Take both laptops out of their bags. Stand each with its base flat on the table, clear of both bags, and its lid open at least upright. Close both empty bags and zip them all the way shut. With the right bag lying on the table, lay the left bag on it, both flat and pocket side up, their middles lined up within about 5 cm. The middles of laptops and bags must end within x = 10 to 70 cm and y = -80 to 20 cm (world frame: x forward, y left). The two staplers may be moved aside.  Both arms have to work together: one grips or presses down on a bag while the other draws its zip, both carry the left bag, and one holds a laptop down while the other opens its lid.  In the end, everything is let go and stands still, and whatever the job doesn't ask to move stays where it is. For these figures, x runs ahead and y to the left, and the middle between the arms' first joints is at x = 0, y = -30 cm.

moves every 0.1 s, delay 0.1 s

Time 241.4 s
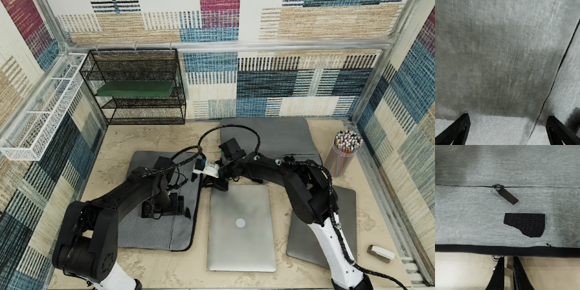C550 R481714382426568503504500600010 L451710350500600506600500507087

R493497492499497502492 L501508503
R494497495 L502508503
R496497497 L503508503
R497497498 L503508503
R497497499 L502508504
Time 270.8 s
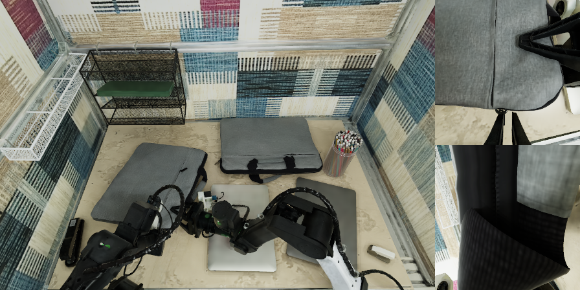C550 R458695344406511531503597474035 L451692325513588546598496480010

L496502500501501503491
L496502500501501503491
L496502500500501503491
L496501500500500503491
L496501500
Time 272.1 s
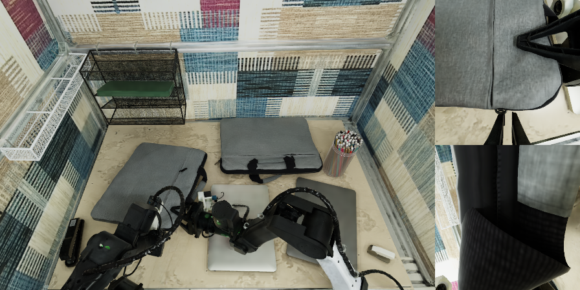C550 R458696344406512531504597474035 L451692325513587547597497478010

L498501500
L498500500
L497500501
L498500500
L498500500
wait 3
R500493496505501500490 L497498497500501501491
R500488492509503499490 L496495493499503501491
R501482489514505499490 L495492491500504501491
R501475487519506499490 L495490489500506500491
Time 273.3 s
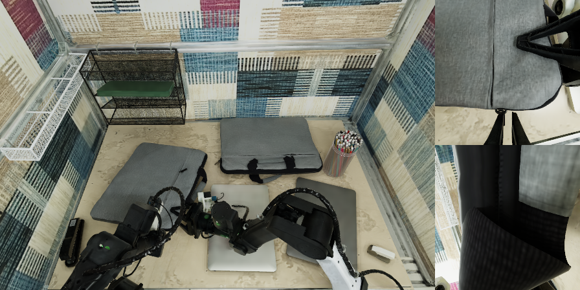C550 R458696343406513533504597474035 L450692324512588547597499477010

R504470487523507498490 L497488489501508499491
R506465488527508498490 L499486491502510498491
R511467489529512498490 L504490492503515498491
R515469489531516499490 L507493493503519498491
R518472490531519498490 L509495496504523497491
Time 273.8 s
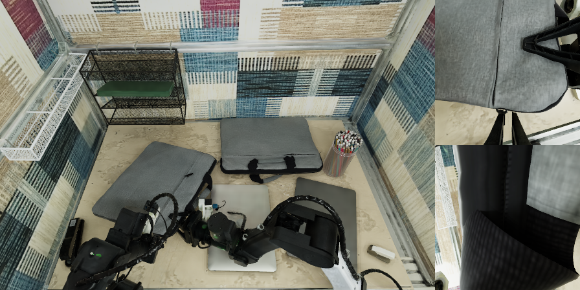C550 R458695337411513543504598479034 L448692320515588544594500467010

R521473494530523497490 L510497500505525496491
R520473498527525496490 L510494506506526495491
R521472501524527496490 L509491511508528495491
R519472506521529497490 L508489519508529494491
R517473510520530496490 L507488524508530494491
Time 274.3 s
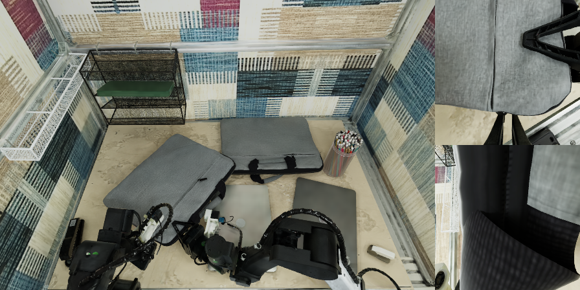C550 R462695333424511564506599489034 L448694318528589535581497442010

R514472515518531497490 L505485532510529494491
R514470519516533498490 L505481539512529493491
R517470528515534498490 L509480549514529491491
R521471533514535497490 L514480556513529490491
R520472527513528497490 L516480546513521489491
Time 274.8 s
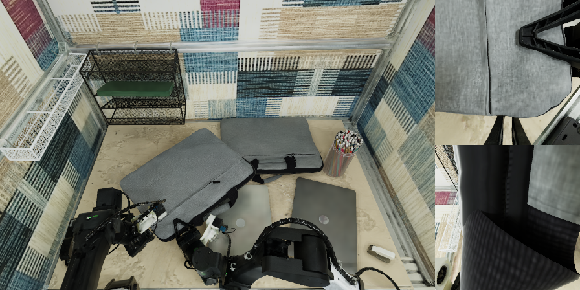C550 R464695338447509584506600494034 L445696328537590521556496417010

R521472529511526497490 L519480547512517488491
R522472532510525497490 L521480550511516488491
R521473533509525498490 L521480551510515489491
R523476535508524497490 L524481555510513488491
R524477535508522497490 L527483552508511488491
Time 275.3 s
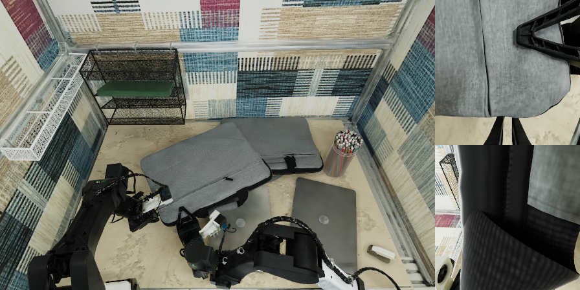C550 R468694348466506594507600496034 L448696343543589513535497406011

R526476538507522497490 L529483554507510488491
R522477529507518497490 L525483545507506488491
R522478528506517497490 L527484544506505487491
R523478531506517497490 L529484544505506488491
R527478537505518497490 L532485553505508488491
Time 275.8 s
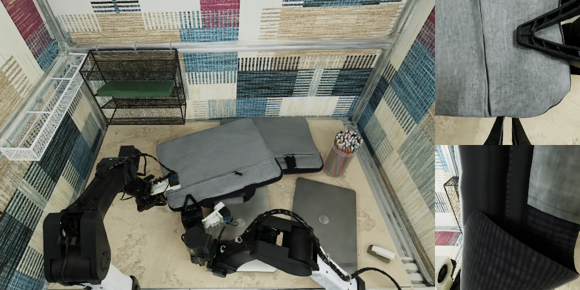C550 R473694359480505598507600496034 L452695356544589508521498402011

R522479528505515497490 L528485542504505487491
R524479526504514497490 L530486539504503487491
R527479529504513497490 L533485538504503488491
R530479533503513498490 L537484544504503488491
R533479536503513498490 L539484548504502488491
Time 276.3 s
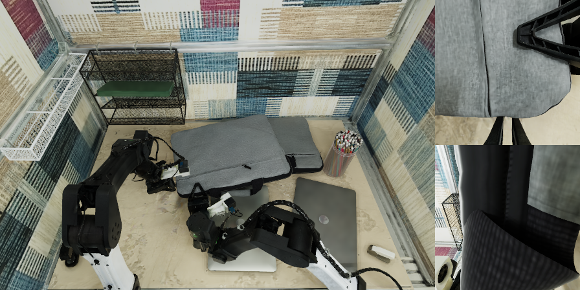C550 R480694370490506599507600495034 L460696370545589503512497401011

R533478536503512498490 L540484548503502488491
R531476533503512497490 L539483544503502487491
R532476534502511497490 L541483543503501487491
R533476534502510496490 L542483543503500486491
R531474530503509496490 L539482539503500486491
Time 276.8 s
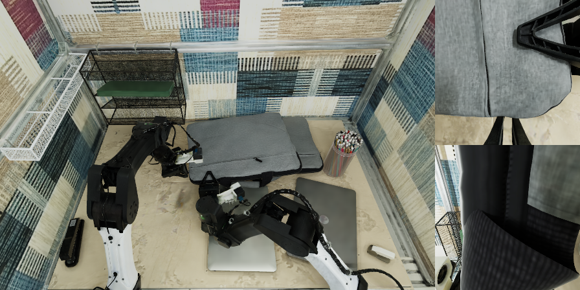C550 R489696382497508600504600492034 L469697384543590499505497400011

R534474531503509496490 L542482540503500485491
R535473532503509496490 L544481540503499485491
R531473526503508495490 L539481533503499485491
R533474528503508495490 L541482534502499485491
R533473529503508496490 L542482536502499485491
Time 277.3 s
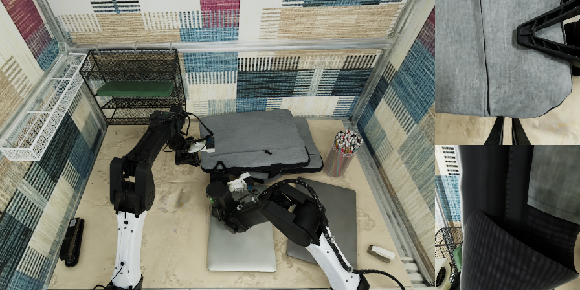C550 R498697393501510599503599490034 L477698395543590499502498400010

R537474533503509495490 L546482539506497483491
R535475531503508495490 L544484537509495481491
R526472522504507496490 L535481528509496482491
R521478516504508497490 L530486525509498483491
R519484513503509498490 L528491522508501484491
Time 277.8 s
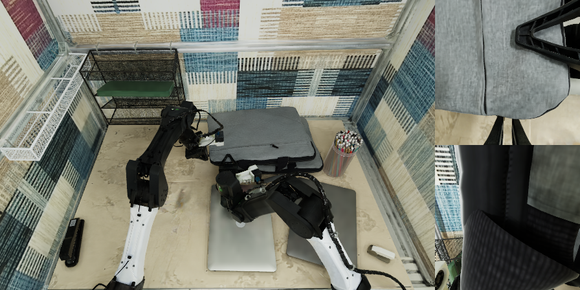C550 R505699401502514599503599486034 L485700402544590500506497400010

R517483510503509498490 L526491520508502484491
R517487510503509498490 L526494520508502484491
R517488511504509499490 L525495521508503484491
R517486511504509499490 L525494521509503484491
R517488511504509499490 L525495522509503484491
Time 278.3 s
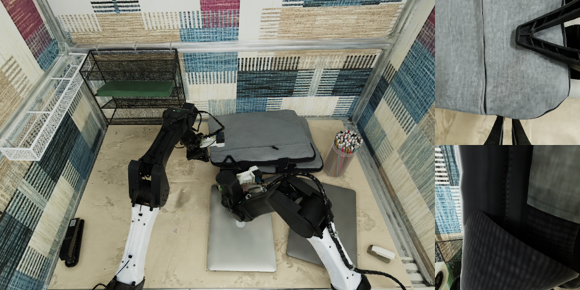C550 R506702401502518598503598482034 L485703402543590498506495400010

R516489511504509499490 L525496521508503485491
R516491511504509499490 L525498521508503485491
R516493511504508499490 L524500520508503485491
R516494509503508500490 L524501518507503485491
R515495508503508500490 L524502517506503485491
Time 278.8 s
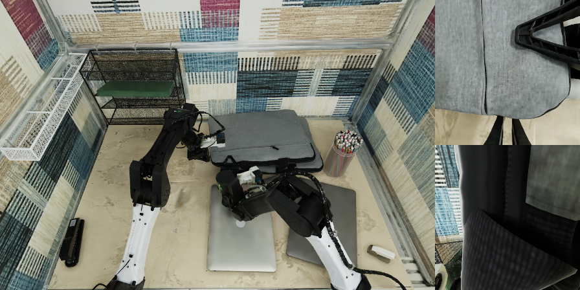C550 R506703402502518598502598482034 L486704403544590499505496400010

R515495508503508500490 L523501516505502485491
R514494508503508499490 L523501516505502485491
R514493508503507499490 L523500516505502485491
R514493508503507499490 L523500516505501485491
R514493508503507499490 L523500515505501485491
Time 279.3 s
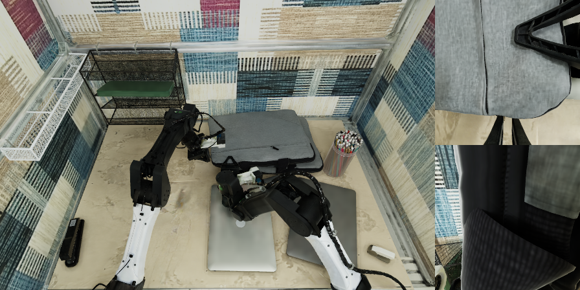C550 R507704402503519598501598481034 L486705404543590499504497400010

R514492508503507499490 L523500515505501485491
R514491507504507499490 L522499514504501485491
R511490506504507500490 L520497512503501486491
R508489504504506500490 L517496511503501488491
R505488503504505501490 L514494508503501490491
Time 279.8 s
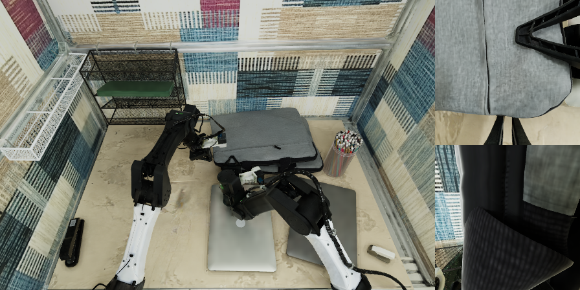C550 R509705404507519598504598481034 L489707406548587500503499400010

R503488502504503502490 L512493506502501491491
R501488502504502503490 L510493505502501492491
R500488502503501503490 L509493505502500493491
R499488501503501503490 L507493504502500494491
R498489501503500503490 L506493504502500495491
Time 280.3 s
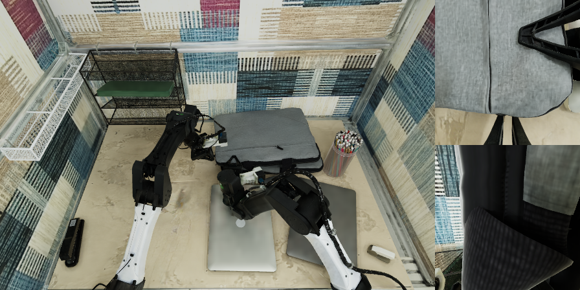C550 R511705404510519598504598481034 L490707407552586501503499400010

R497489501503499503490 L505493503502500496491
R496489501503499504490 L504493502502500497491
R495489501503498504490 L503493502
R494490501503498504490 L501493501
R493490501503498504490 L500493500
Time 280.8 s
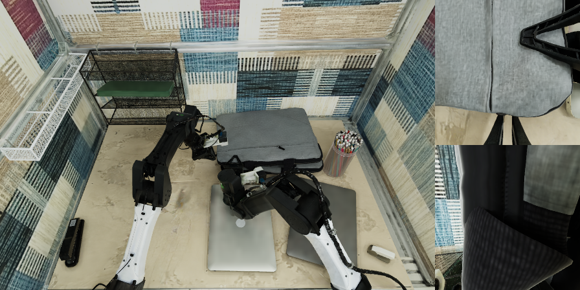C550 R512705404512518598505598481034 L492707407555584501503499400010

R494490501503498504490 L500493500
R494490501503498504490 L500494500
R495490501503498504490 L500494500
R495490501503498504490 L499493500
R496491501503499504490 L499494500
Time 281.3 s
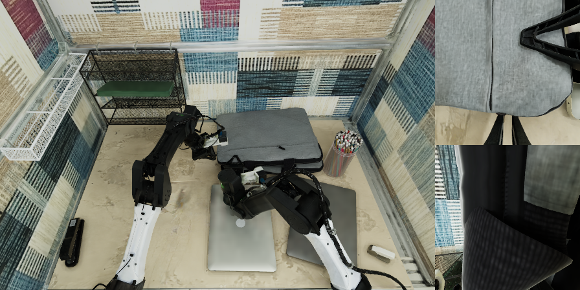C550 R512705404512518598505598481034 L492707407555583501503499400010

R496491501503499504490 L499494499
R496491501502499503490 L500495499
R496492501502499503490 L500496499
R497493501502499502490 L501498499
R497494500 L501499499
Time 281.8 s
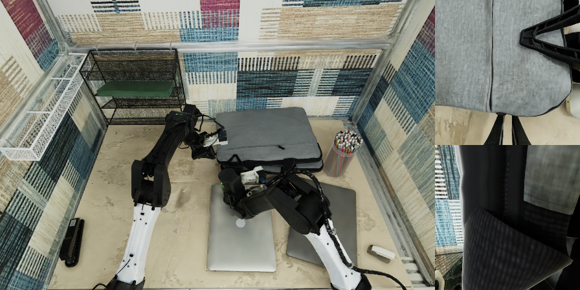C550 R512704405511517598503598482034 L491706408555584502504501400010

R498494501
R498494500
R498494500
R498495500
R498494500
R498495500
R499495500
R499495500
R499495500
R499495500
R499496500
R499495500501500501516
R499495500501500501516
R499495500501500501514
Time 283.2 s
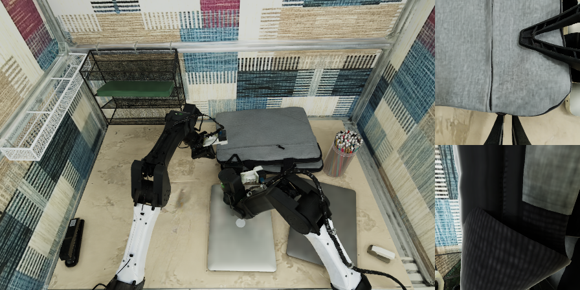C550 R511702405510516598501599484049 L491705408555584503504501400010

hold
R500501490
R499501481
R499501472
R498502465
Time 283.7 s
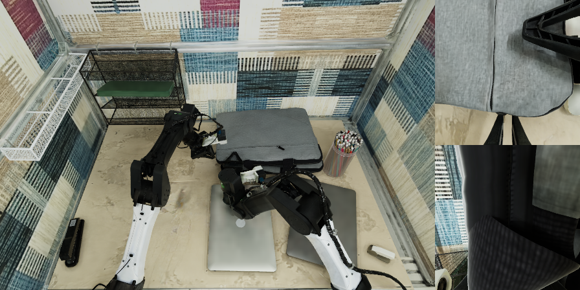C550 R511701402510516598500599484049 L491705407556583500503498400010

R498501459 L500502504
R500501454 L499502508504500502491
R500495453493499496500 L497503511505499503491
R499489454486496494500 L495504514506499503491
R502480461476493489500 L495508516507499503491
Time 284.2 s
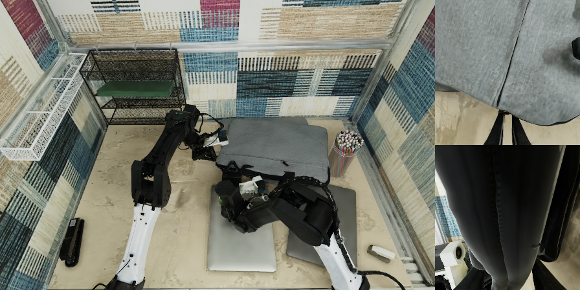C550 R508696388507518598499598482050 L493702403558581496503493400011

R504474466469491486500 L494512517507499504491
R509478469464489482500 L493516516507500505520
R522528468452486465500 L497509506501499501521
R539600465441479443500 L497505500499499501516
R552628461434472431500 L498504497497499500500
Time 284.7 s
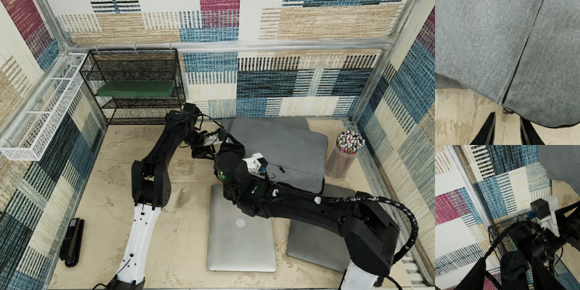C550 R501656382489521597479595477050 L492705409555583504502504400030

R568622456434467429500 L491493495497498500500
R584609453434464431500 L484482494497498499500
R595603448435461432500 L481472492498498499500
R598607442435459433500 L477462492500497499500
R598615436434457433500 L483452482497493497500
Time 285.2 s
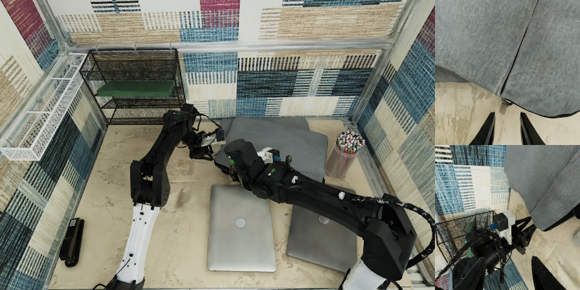C550 R513664380480556580521583448050 L487705408554584502504500400030

R597618432433457435500 L490443469494490497500
R594613428434459439505 L501441451491482495489
R589603426435461444505 L510444442489475493489
R585598425436463447500 L516449436488470491487
R585595425435465448500 L522451443490467490492
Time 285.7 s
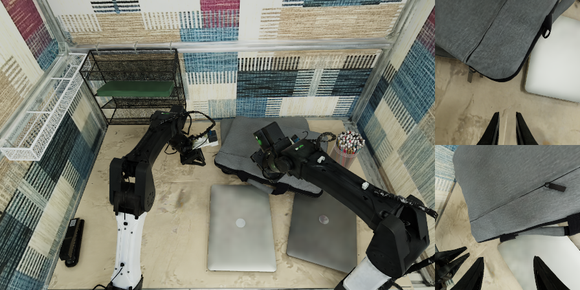C550 R535677375490587548572539443054 L484692387553585499523484404016

R588587423435466450500 L523456446489465490491
R589577422436467452500 L522459447488464489495
R574563427444475460500 L527468450486464490492
R559550433452483468500 L531475452484464491495
R547541438459489473500 L539488458480465491500
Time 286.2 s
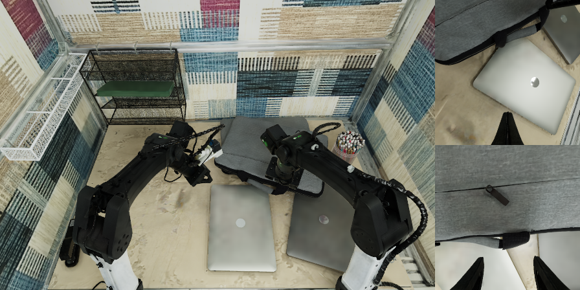C550 R550690368510597520592499460054 L493682362558581506555467423000

R543538442462493476500 L543498461477466492500
R542538444463495476500 L548507466475466492500
R541538445464496477500 L551510468475466492500
R539535447466497478500 L553510469476466491500
R535529449469499481500 L555508471476465490500
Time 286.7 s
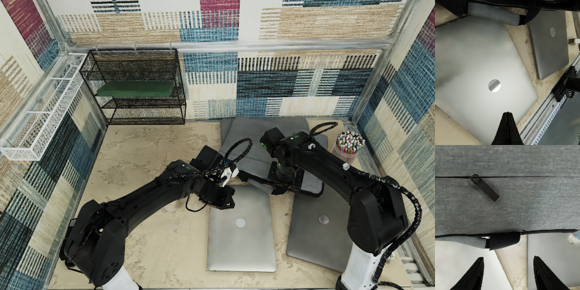C550 R553695366517598512593488466054 L512689342559581499573446458000

R529518454473499485500 L556508472476465490500
R523508461479500488500 L558510474476465490500
R518500467483500491500 L541506487482472492500
R515497471486501493500 L522502499489480495500
R512497475488501494500 L508494509495486496500
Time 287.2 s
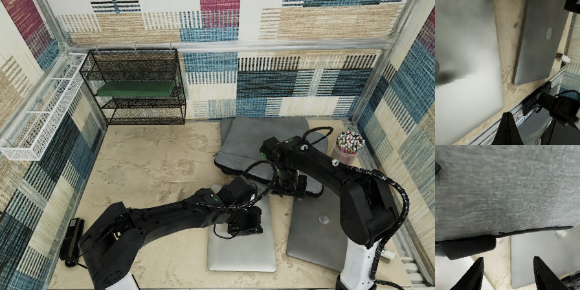C550 R558700359526597498592475469054 L530695328564577496577436496000

R510497480490501495500 L503492511499490496500
R508497484492501496500 L502493508500494497500
R505498488495500497500 L501494507500495498500
R503498493497500499500 L500495505500497499500
R501498496 L500496503
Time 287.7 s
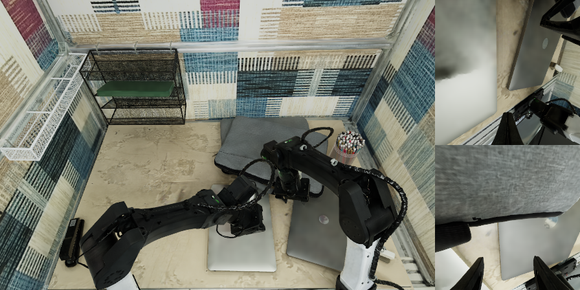C550 R560700355530595490591469472054 L530695331566576500575434503000

R500499498 L500496501
L500496500
L500496500
L500496500
L500496500
L500496500
L500496500
L500497500
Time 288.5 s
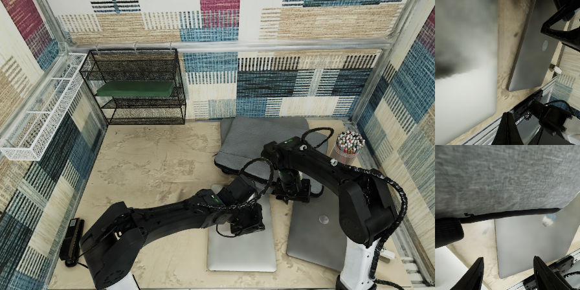C550 R560700354530595489590468472054 L530694331566575501575434504000

R499499501
R499499501
R499499501
R499499501
R499499501 L488494518508504505500
R499498501 L475489536517508509500
R499498501 L465483551523511513500
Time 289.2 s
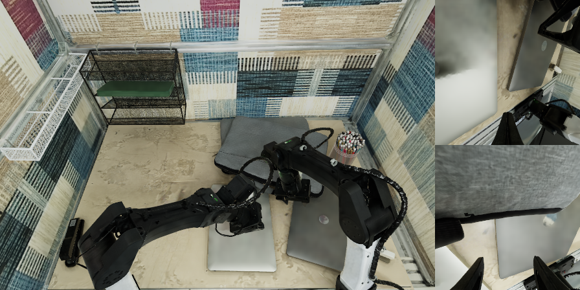C550 R560700354530595489591468472054 L529693334565576503576435500000

R499498501 L461483554526514516500
L461488550527516519500
L462494549526517521500
R502501503505499502491 L466501551523516522500
R504502505509497505491 L470507555520515522500
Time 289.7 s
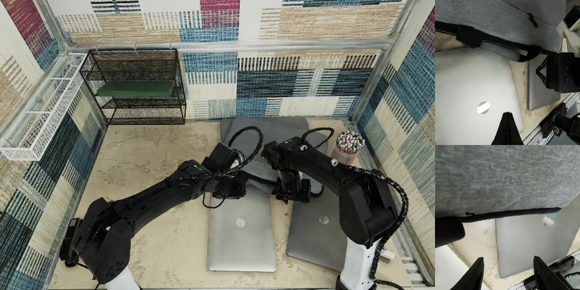C550 R560700354530595490591469472052 L516682357556580523582451470000

R507503507512496507484 L476513559514514522500
R507503511514495508489 L479517559509512522500
R505505515515494509483 L484518561507511521500
R503507515516494509488 L486521560505510520500
R503507516516493509482 L488523559504510520500
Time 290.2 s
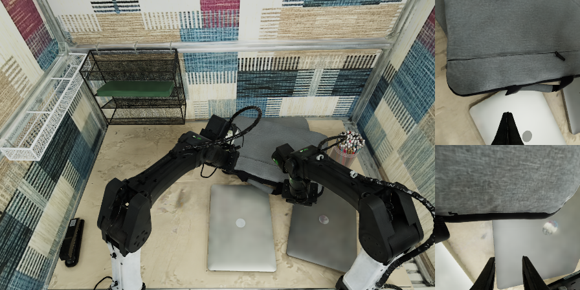C550 R564700354522598504594481471027 L508681384542584535585478452000

R502506517517493509488 L488524559503509520500
R502505519517493509483 L489532544501508517500
R501504520517493510488 L489539528499506514500
R498502518513494507500 L491545508496504511500
R496500516509495505500 L497545502496503507500
